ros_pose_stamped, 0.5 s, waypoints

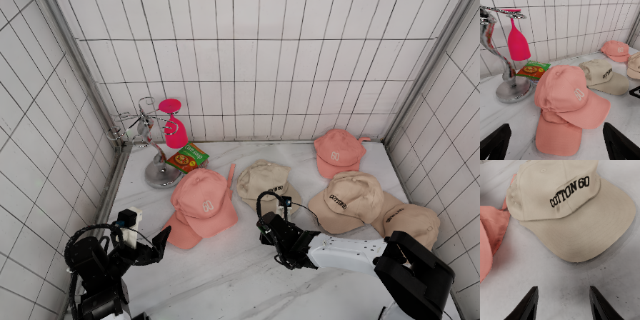R 320 -47 69, 71 10 -70, -6 -98 -20, 52. L 249 292 226, 88 -39 -25, -40 -91 1, 91. Camera -96 61 903, 64 0 -77, -1 -100 0
right_pose: {position: {x: 0.3202, y: -0.0472, z: 0.0689}, orientation: {x: -0.918, y: 0.066, z: -0.381, w: 0.082}}
right_gripper: {position: 0.0517}
left_pose: {position: {x: 0.2491, y: 0.2923, z: 0.2256}, orientation: {x: 0.775, y: -0.160, z: 0.598, w: 0.130}}
left_gripper: {position: 0.0914}

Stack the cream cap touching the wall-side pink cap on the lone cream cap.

right_pose: {position: {x: 0.3000, y: -0.1385, z: 0.0836}, orientation: {x: -0.860, y: -0.217, z: -0.341, w: -0.312}}
right_gripper: {position: 0.0514}
left_pose: {position: {x: 0.2491, y: 0.2923, z: 0.2254}, orientation: {x: 0.775, y: -0.160, z: 0.597, w: 0.130}}
left_gripper: {position: 0.0911}
